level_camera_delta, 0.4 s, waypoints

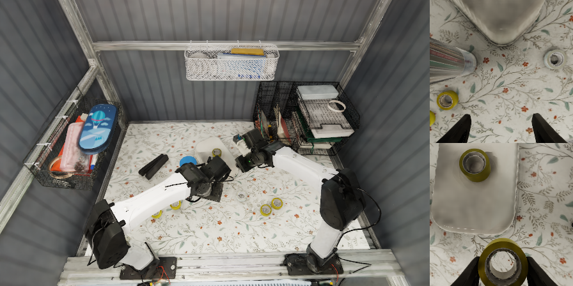R 119 766 514, -29 87 41, 82 0 57, 47. L -29 740 366, 8 93 36, 97 1 -25, 69. Camera 889, 0 77 63, 100 0 0

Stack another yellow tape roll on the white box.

R432478526500497499455 L367533431511491497501
